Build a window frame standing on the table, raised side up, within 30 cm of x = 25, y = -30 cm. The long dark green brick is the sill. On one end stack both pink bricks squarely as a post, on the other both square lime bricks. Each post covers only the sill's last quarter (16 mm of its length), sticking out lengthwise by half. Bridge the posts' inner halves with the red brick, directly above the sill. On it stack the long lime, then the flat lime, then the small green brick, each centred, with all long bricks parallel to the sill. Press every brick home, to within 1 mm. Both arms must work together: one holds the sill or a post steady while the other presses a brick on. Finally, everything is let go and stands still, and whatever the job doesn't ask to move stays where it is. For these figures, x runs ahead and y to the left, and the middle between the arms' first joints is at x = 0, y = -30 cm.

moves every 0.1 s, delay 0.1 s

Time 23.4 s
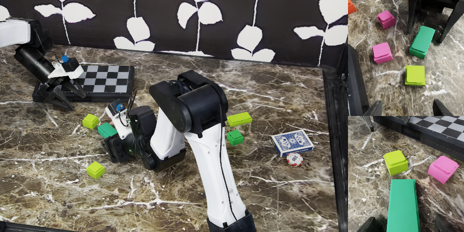C542 R459733485442544568576500565067 L435723506569565468457502410057

R498497501 L500499494496500500500
R499497502 L500499497
R500497502
R500498501
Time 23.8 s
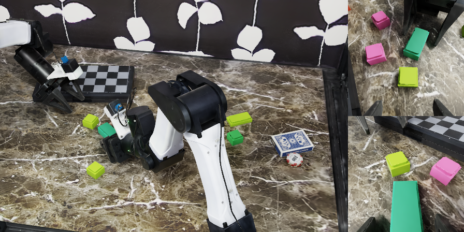C542 R458733485442544568576500565067 L434723505568565466457498410057

hold
hold
hold
hold
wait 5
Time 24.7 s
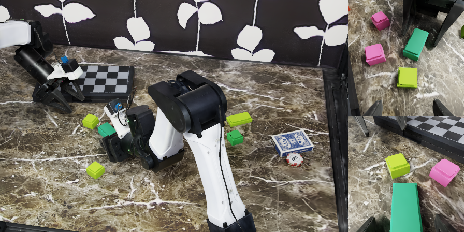C542 R458733485441544568576500565067 L435723505569564466457498410057

R500500500500500500460
R500500500500500500460
R500500500500500500460
R501500499500500500469
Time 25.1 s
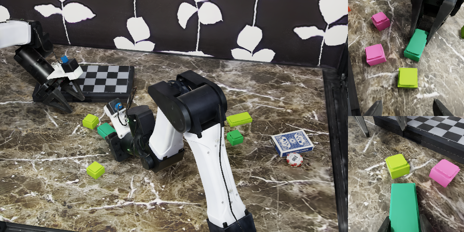C542 R458733485441543568576500565031 L435723505569564466457498410057

R500500499500500500469
R500500500500500500469
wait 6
R501495500
R501490499
R505483496500497500490
R509476493501494500490
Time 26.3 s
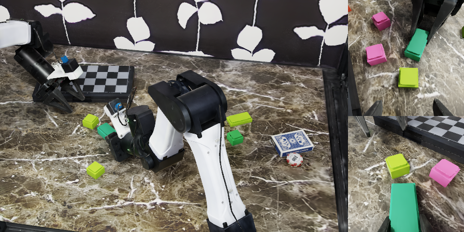C542 R458732485442544568576500565031 L435723505569564466457499410057

R517478486502487500490
R523484480502481500490
R527494474501475499490 L507506495500501500506
R523496469502472499490 L513511492500503500506
